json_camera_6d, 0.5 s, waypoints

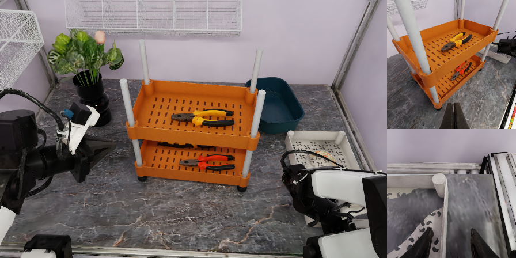R 406 246 783, 80 42 44, -1 73 -68, 45. L -183 37 660, 72 -19 66, 63 56 -53, 0. Camera 768, 1 -69 -72
{"right": {"position": [0.406, 0.246, 0.783], "rotation": [0.606, -0.536, -0.588, -0.011, 0.733, -0.680], "gripper": 0.045}, "left": {"position": [-0.183, 0.037, 0.660], "rotation": [0.268, -0.808, -0.524, 0.635, 0.558, -0.535], "gripper": 0.000}}

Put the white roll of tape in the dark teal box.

{"right": {"position": [0.412, 0.224, 0.768], "rotation": [0.615, -0.593, -0.520, 0.032, 0.677, -0.735], "gripper": 0.046}, "left": {"position": [-0.183, 0.037, 0.660], "rotation": [0.268, -0.808, -0.524, 0.634, 0.558, -0.535], "gripper": 0.000}}
